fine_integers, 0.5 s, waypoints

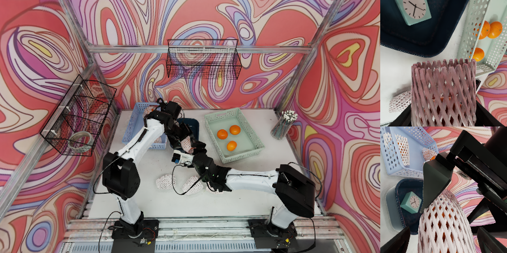R 311 63 196, 90 38 -22, 35 -32 88, 81. L 348 75 192, 14 -49 -86, 38 -78 50, 68. Camera -130 63 885, 63 0 -77, -1 -100 0
31143,6255,19580,15642,14916,16062,8098,34786,7463,19199,25464,5529,394,6757

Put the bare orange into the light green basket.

31199,6257,19504,15640,14930,16087,7499,34547,7394,19129,25525,5473,173,5736
